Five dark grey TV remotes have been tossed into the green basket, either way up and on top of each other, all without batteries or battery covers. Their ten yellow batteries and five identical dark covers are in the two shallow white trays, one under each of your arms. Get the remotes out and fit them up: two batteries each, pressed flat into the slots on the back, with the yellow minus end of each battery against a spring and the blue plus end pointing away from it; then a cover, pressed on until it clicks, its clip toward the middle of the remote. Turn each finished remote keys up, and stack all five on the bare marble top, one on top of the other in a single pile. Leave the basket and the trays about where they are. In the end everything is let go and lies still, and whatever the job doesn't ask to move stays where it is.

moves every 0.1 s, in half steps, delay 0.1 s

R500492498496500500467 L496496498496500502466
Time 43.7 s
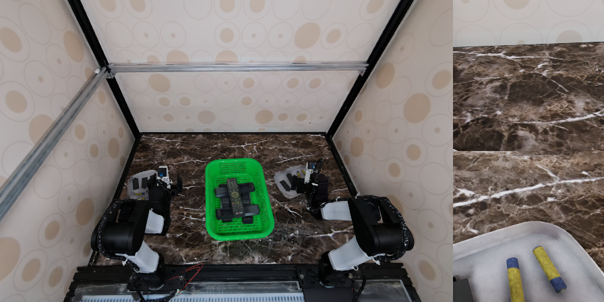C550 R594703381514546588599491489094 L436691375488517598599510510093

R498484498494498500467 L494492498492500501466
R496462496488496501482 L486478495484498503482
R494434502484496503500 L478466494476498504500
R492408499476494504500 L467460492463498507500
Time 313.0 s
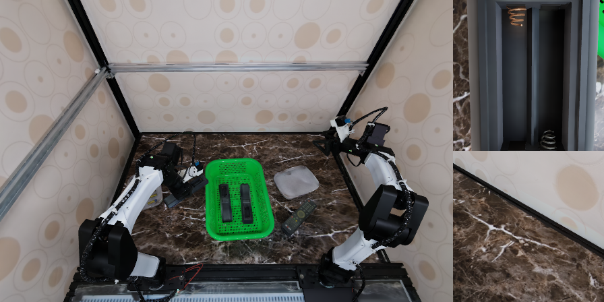C550 R597654397437534570574500567076 L461683349522596519564500424047

L440528472506478494490
L442538476510476495490
L453544485512478495490
L459550489514480495490
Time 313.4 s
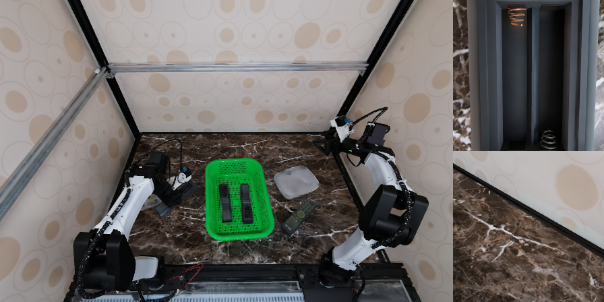C550 R597654397437534570574500567076 L450692342519596519575498434047

L472530502514486495490
L473532506516486495490
L471538508518484495490
L464556499516480495490
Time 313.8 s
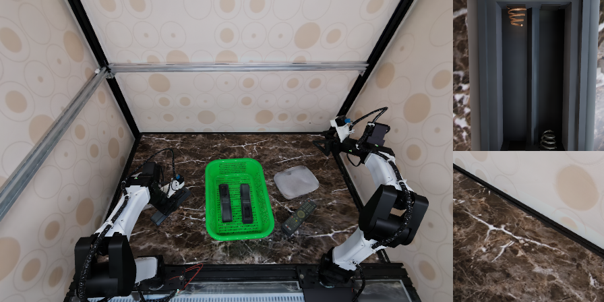C550 R597654397437534570574500567076 L444701340517596521581498442047

L476536502514486495490
L483530511516490497490
L487528519518492497490
L485538511516490497490
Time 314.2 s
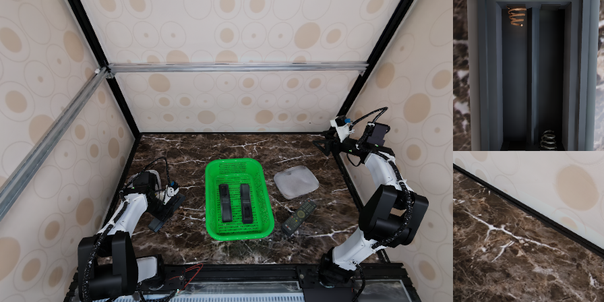C550 R597654397437534570574500567076 L439709338515596523586499448047

L489530509512492497490
L495524514512496497490
L497518518514498497490
L499520512512498497490
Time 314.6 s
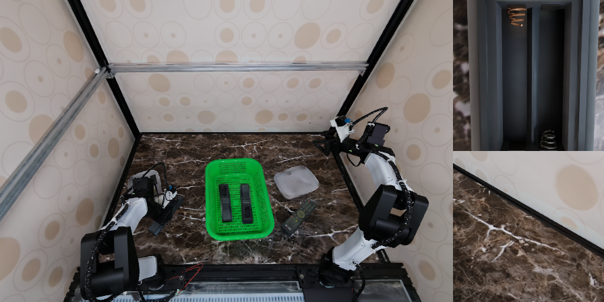C550 R597654397437534570574500567076 L437715338514596524587499451047

L501518510510498497490
L503510510510500497490
L503508512510500497490
L503508510510500497490
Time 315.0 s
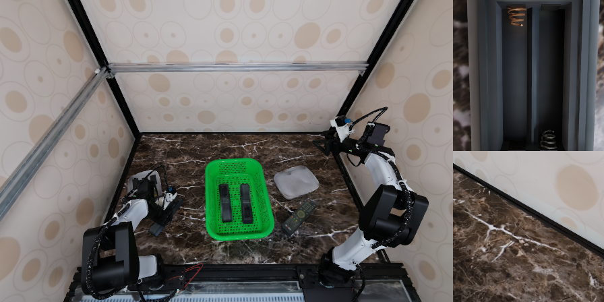C550 R597654397437534570574500567076 L437718338514596525588500452047

L504512506510500495490
L506510506508500495490
L506506506508500497490
L506502506508502497490
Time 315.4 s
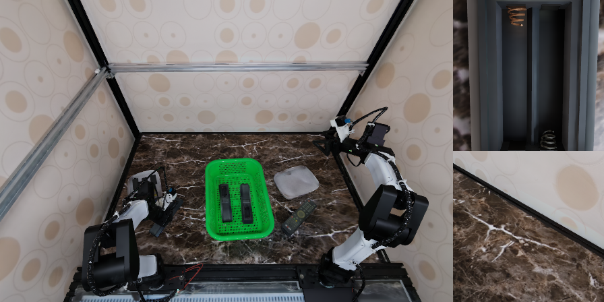C550 R597654397437534570574500567076 L436720339514595526588500452047

L506500502506502496490
L506500500506502496490
L506500500506502496490
L506500500506500496490
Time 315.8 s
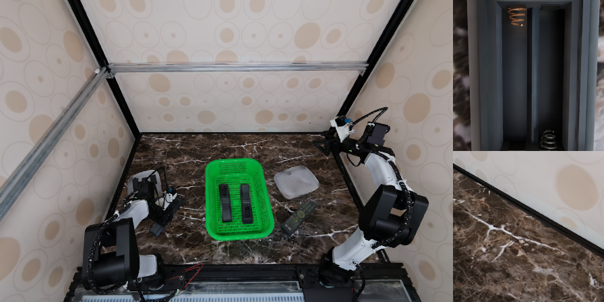C550 R597654397437534570574500567076 L436720339515595527588500452047

L506498498
L504498496
L504498496
L504498498
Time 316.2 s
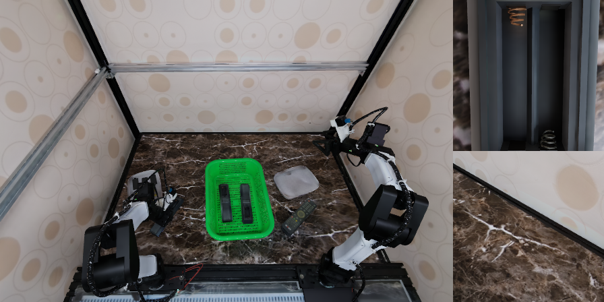C550 R597654397437534570574500567076 L437720339515594529588501452047

hold
hold
hold
L502500500500500498520
L502500500498500500520
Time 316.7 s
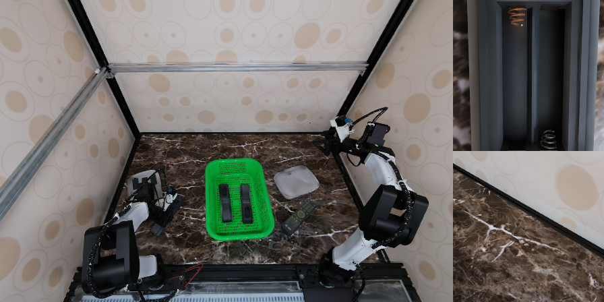C550 R597654397437534570574500567076 L437720339516594530588500452048

L502500500498500500518
hold
L496500502
L496500502
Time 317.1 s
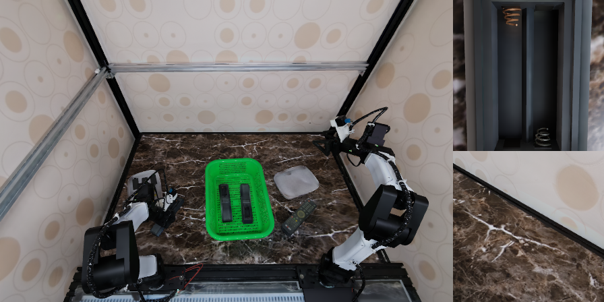C550 R597654397437534570574500567076 L438720339517594529588499452065

L496486502
L496474504
L496468506
L493466510
L494458506
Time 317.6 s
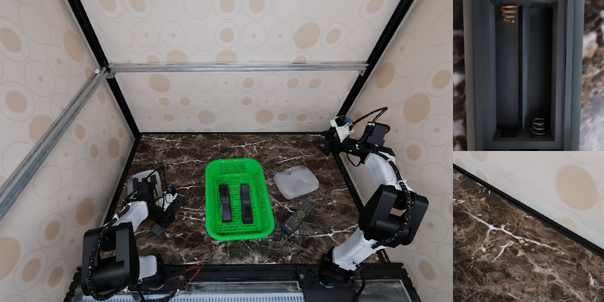C550 R597654397437534570574500567076 L438718339517594528588499452065

L494452504
L494436506504500504500
L491430507504502504500
L481434511500510506500
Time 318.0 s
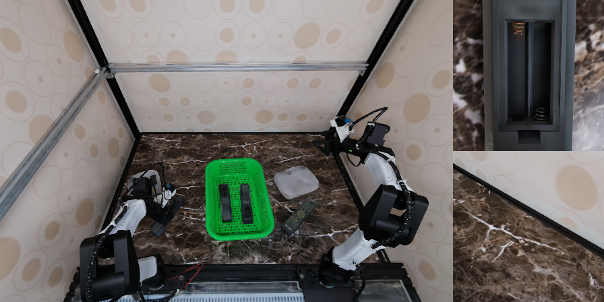C550 R597654397437534570574500567076 L437710340517594530588500452065

L473444514497518510500
L458460525495530512500
L450476530491542513500
L441486538491552513460
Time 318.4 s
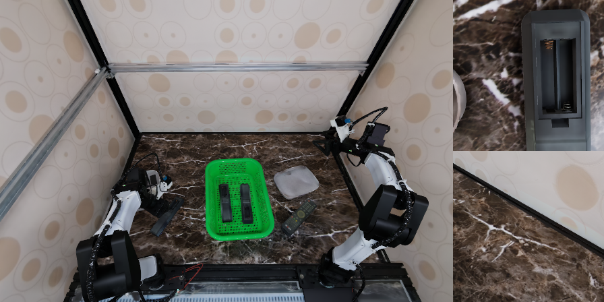C550 R597654397437534570574500567076 L432702345515595527583502445065

L441486544495558514460
L440486546497562512474
L447486542497562510495
L464490527497550508500
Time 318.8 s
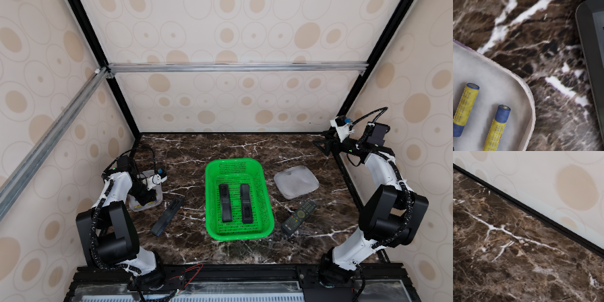C550 R597654397437534570574500567076 L421700354515596521567506426023

L472496520498544504500
L477498514496540502500
L473500518496536502500
L481502513498530500500
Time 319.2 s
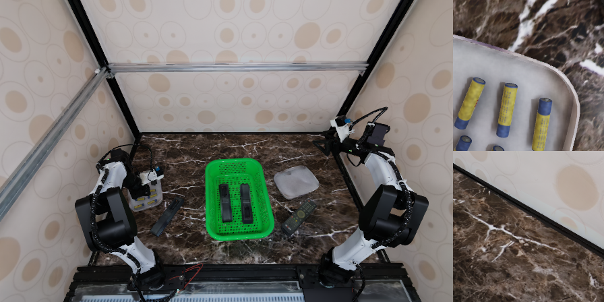C550 R597654397437534570574500567076 L415700358517597518553506415023

L487506507498524500500
L492508503498520498500
L489510507498518498500
L489510509498516498500
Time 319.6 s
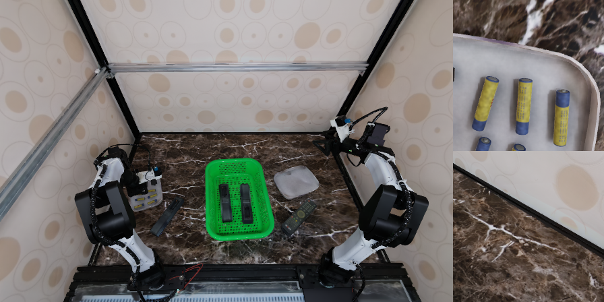C550 R597654397437534570574500567076 L413701360517597516545506411023

L494506506498512498500
L496508504498510498500
L498512500498508498500
L498512500498506498500
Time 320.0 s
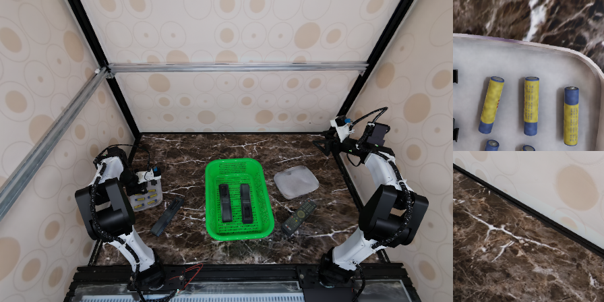C550 R597654397437534570574500567076 L412702361518597514541506409023

L498510500
L500506502
L500506502
L500506500
L498506500
L500504502
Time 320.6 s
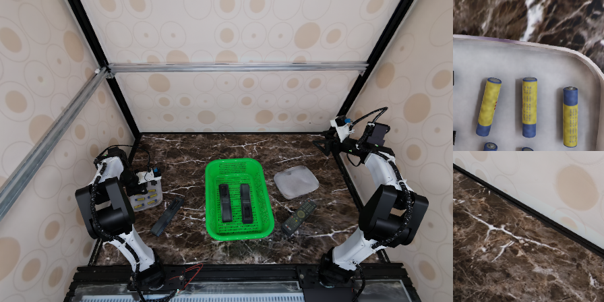C550 R597654397437534570574500567076 L412703360518597514540505408023

L500502502
hold
hold
hold
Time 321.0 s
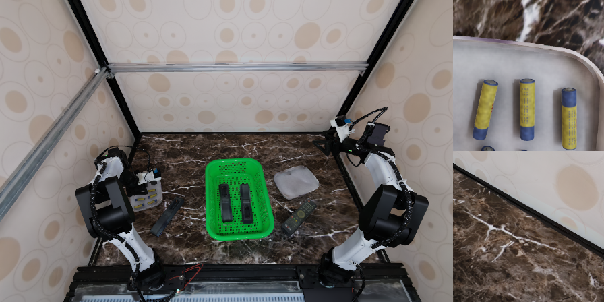C550 R597654397437534570574500567076 L412703360519597513539505408023

hold
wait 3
L498512500
L496524502
L496546504
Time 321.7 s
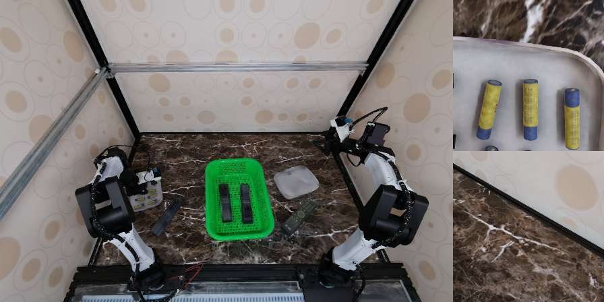C550 R597654397437534570574500567076 L412704361519597514539506408023

L496560502496500498500
L498566498
L498558496
L500546496496500498500
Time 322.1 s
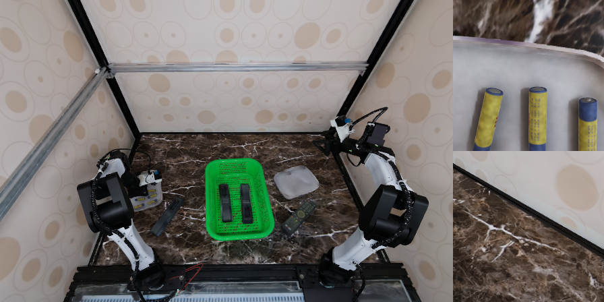C550 R597654397437534570574500567076 L411712362520597512539503408023

L500538496
L502534496
L502528494496500498500
L505526490494500498500
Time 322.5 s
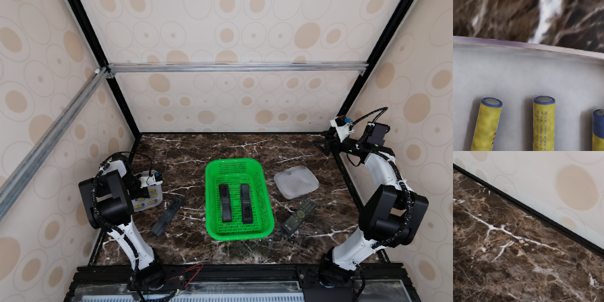C550 R597654397437534570574500567076 L411715363520597512539503408023

L505528490494500498500
L505528490494500498500
L505524490494500498500
L505520488
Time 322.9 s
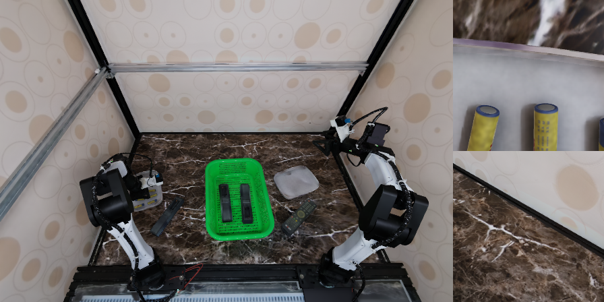C550 R597654397437534570574500567076 L411718363521597510539501408023

L505516488
L505512490
L505512490
L505512488
L505512490
L505512488
